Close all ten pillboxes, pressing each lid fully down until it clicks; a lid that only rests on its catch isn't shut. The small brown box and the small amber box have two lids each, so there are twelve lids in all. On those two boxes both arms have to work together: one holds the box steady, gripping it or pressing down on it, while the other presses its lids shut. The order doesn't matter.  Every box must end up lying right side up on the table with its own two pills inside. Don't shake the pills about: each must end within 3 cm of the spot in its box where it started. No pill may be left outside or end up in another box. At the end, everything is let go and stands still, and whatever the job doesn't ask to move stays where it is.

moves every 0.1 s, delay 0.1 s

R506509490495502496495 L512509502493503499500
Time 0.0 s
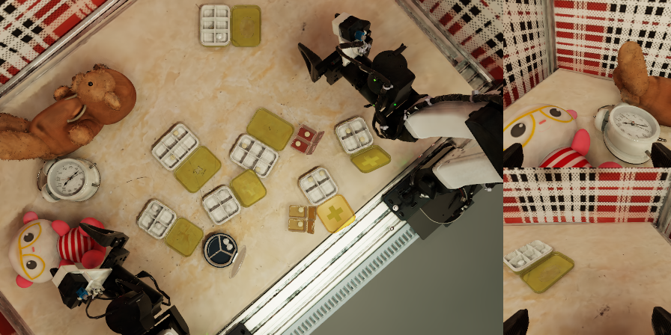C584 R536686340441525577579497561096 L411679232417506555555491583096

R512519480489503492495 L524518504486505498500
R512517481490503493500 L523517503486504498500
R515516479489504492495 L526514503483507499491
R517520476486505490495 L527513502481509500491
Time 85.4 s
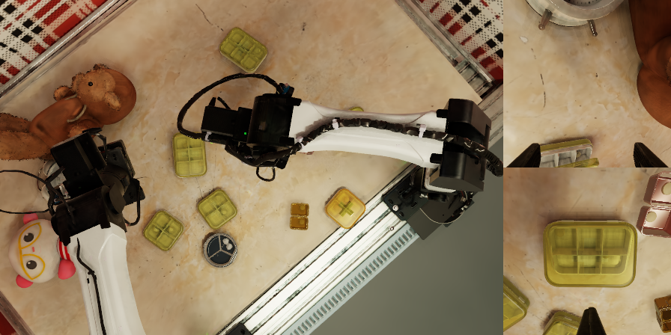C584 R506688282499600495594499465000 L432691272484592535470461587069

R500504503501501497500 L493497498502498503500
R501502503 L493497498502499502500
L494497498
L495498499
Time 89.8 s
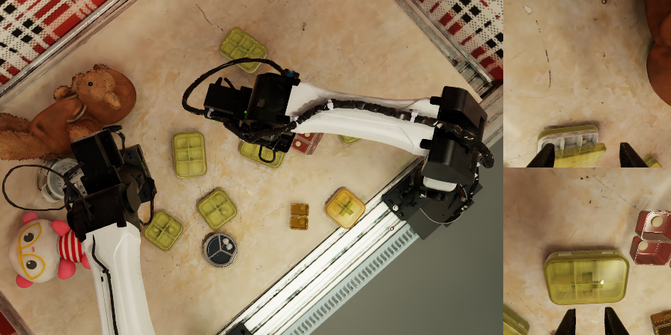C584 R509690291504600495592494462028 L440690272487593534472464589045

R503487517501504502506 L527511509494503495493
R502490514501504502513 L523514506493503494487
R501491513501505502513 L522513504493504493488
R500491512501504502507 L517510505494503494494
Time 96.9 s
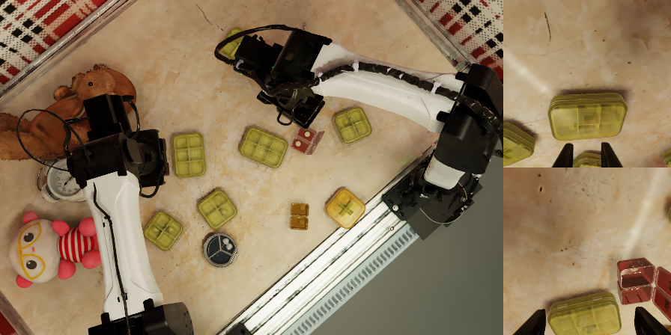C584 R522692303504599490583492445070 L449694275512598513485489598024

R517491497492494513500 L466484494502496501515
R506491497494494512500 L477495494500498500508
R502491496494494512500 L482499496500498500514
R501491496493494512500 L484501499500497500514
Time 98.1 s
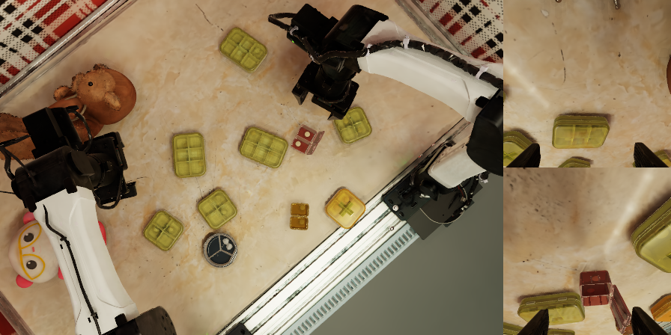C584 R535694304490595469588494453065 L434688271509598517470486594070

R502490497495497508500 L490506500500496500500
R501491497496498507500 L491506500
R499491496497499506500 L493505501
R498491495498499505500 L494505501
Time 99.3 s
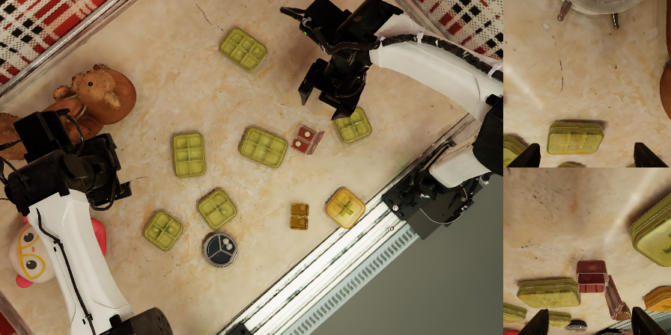C584 R536692304483592463590499455065 L431689271507598518466485593070

L500504500
L500504500
L501503500
hold
hold
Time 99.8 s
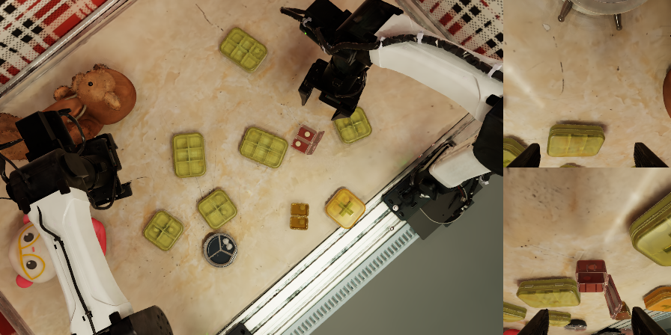C584 R536692304483591463590499456065 L431690271508598517466486593070

hold
R494514501502502502500
R488528500504504504500
R487525501504503504500
R483524497503503504500
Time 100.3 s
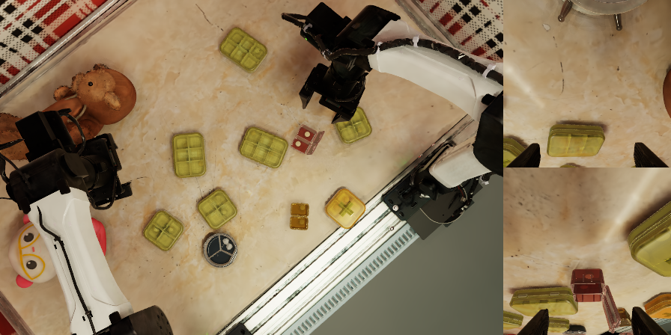C584 R537697302483591463589498455065 L431690271508598517466486593070

R481525494503503503500
R485527485500502501500
R487525482
R489517487499501500500
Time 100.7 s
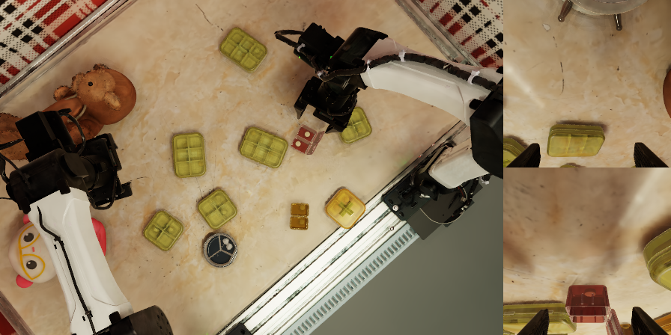C584 R535704298482592465589500455065 L431690271508598517466486593070

R492513491499501499500
R493509496499501499495
R495508498499502499495
R496508498499502499492
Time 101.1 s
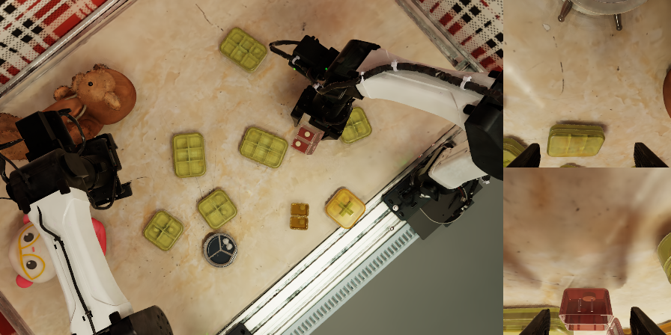C584 R534706295482592464590500456062 L431690271508598517466486593070

R497507498499502498492
R497507499499501499492
R497506499499501499492
R497505500499501499492
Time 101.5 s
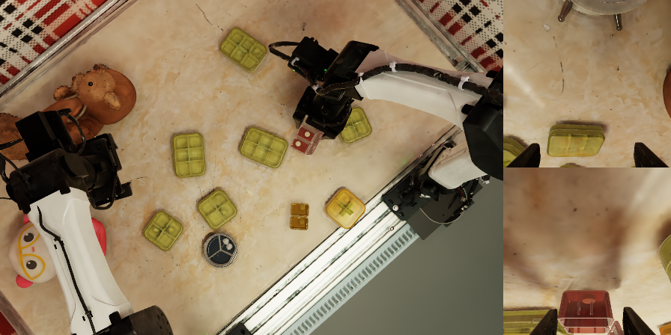C584 R534707295483592464589499455050 L431690271508598517466486593070

R497503500499501499492
R498501500499500500492
R498499500500500500492
R498499501500500500492
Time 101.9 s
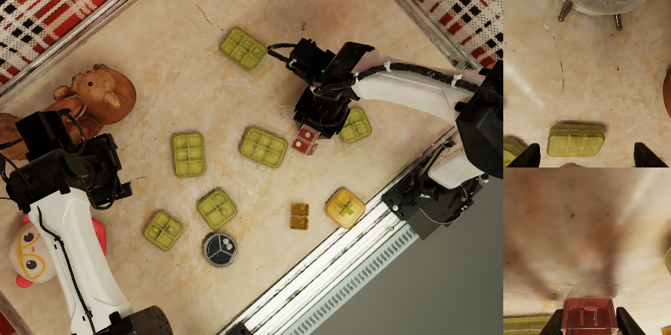C584 R533708295483592463589498454041 L431690271508598517466486593070

R498499501500500500495
R499499501500500501495
R500496500500500500506
R501492500
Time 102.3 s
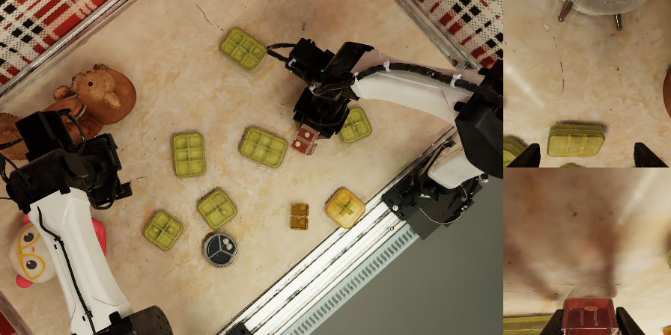C584 R533708295483591463589498454041 L431690271508598517466486593070

R499492507500504500500
R498493514500507500500
R497495523500511500500
R498497528499514499500
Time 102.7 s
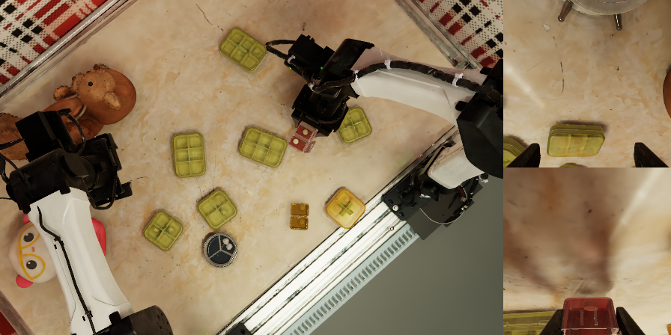C584 R532706297481592464588499452041 L431690271508598517466486593070

R498499532499516499500
R498499534499517499500
R497498535499518499500
R496498536500518500500
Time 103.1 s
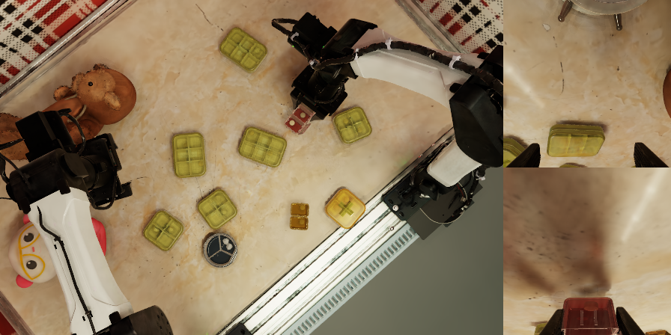C584 R531707307477592467579498438041 L431690271508598517466486593070

R496498534500517500500
R496498533500516500500
R496498530500513501500
R496498528501511501500
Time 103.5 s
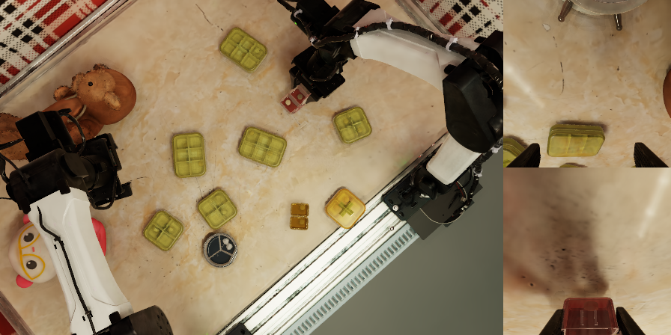C584 R530707317472592471567497426041 L431690271508598517466486593070

R498501518501507501500
R499503511501504501500
R501504505
R502504503
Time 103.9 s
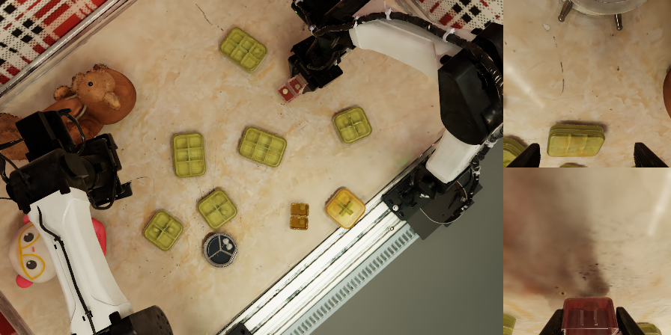C584 R529707321470592474563498422041 L431690271508598517466486593070

R502503502
R503503501
R504503500499501499514
R504503500499501499513
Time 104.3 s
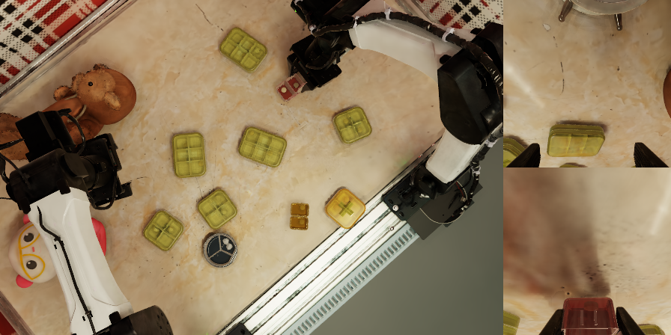C584 R528707322469592475562500422044 L431690271508598517466486593070

R505503500499501499508
R504503500
R516494499497499497500
R527484498495497496500
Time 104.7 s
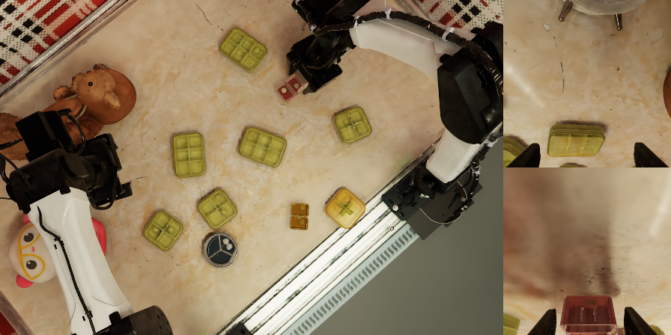C584 R529707322469592474562499421054 L431690271508598517466486593070

R527466509497498498500
R519449520502499502500
R508454518505498504500
R504468506504497503500
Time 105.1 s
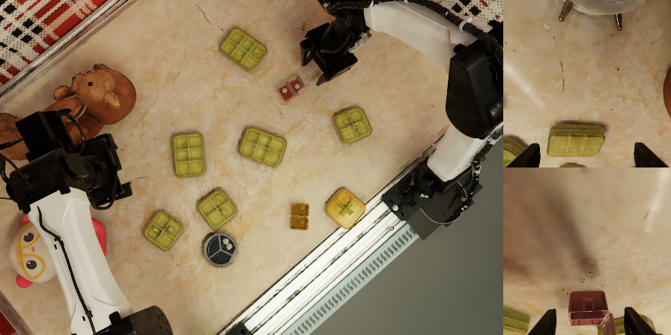C584 R536701327470591473559495419054 L431690271508598517466486593070

R503481496501496501500
R501487495501496500500
R500487497502497501500
R498488499503497502500
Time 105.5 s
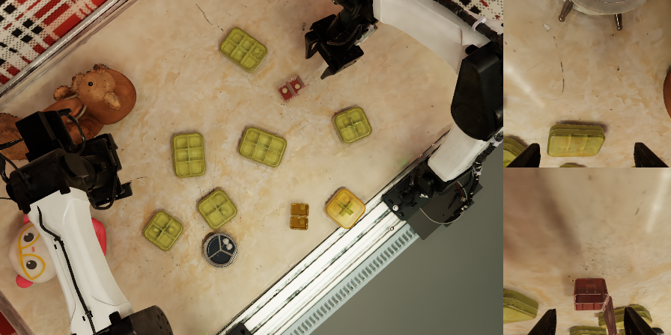C584 R537698328470591472559495419054 L431690271508598517466486593070

R498488500503497502500
R498490501503498502500
R498493501
hold
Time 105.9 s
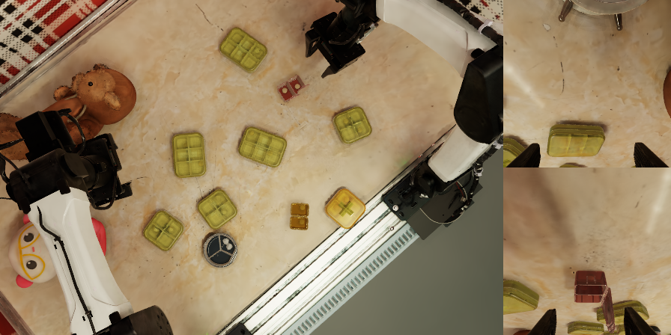C584 R537695328469592474561498421054 L431690271508598517466486593070

hold
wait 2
R498501503504495503500 L509500507503502500500
R497501505508489505500 L518500514505504501500
R496500505513484508500 L525499516508507501493
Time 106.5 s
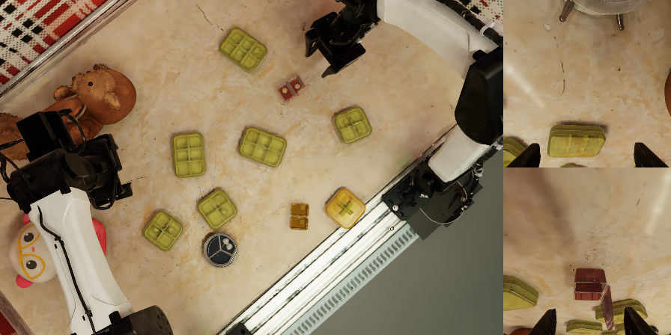C584 R537694328469592474563500422054 L432691271508598517466487593070

R497501504515480510500 L530493520511510502493
R498502502516479510500 L530488520513511502492
R498503503516478511500 L528486521514511502500
R497503503516478511500 L527488520514512502494
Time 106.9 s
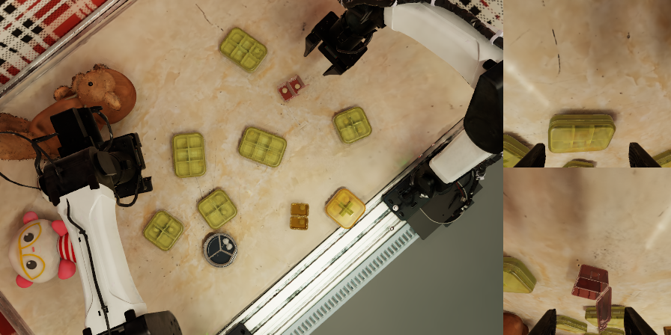C584 R536694328465592480575515436054 L442694274511597520474484595061

R497502504517478512500 L528490520513513501500
R496501504517478512505 L529490520513513501494
R496501505517478512505 L529490520513513501495
R496501506517478513500 L530489519513513501494
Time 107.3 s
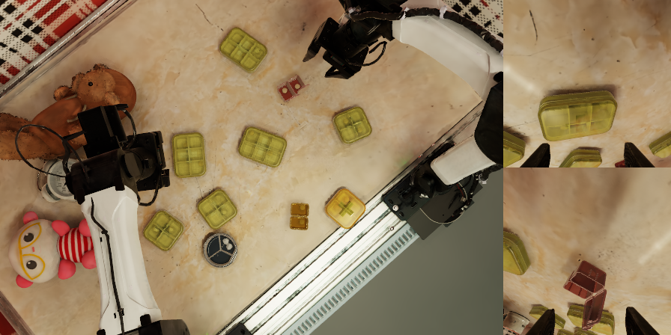C584 R536694327461591485585530457057 L452695277514596524485478596054

R497501506517479513500 L530488519514514501500
R498501505517479513500 L529488519514514501494
R497500505518478513500 L530488519514514501495
R496499506518478513500 L530488520514514501494
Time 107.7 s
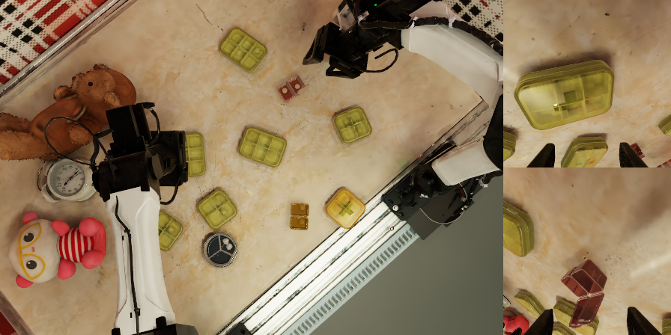C584 R536694327454588488588543480058 L462696281518594529496471596046

R496499505518478513500 L531488520514514501500
R496499505518478513500 L531488520514513501494
R496499504518478513500 L531487520515513501495
R496499504518477514500 L531487519515513500494
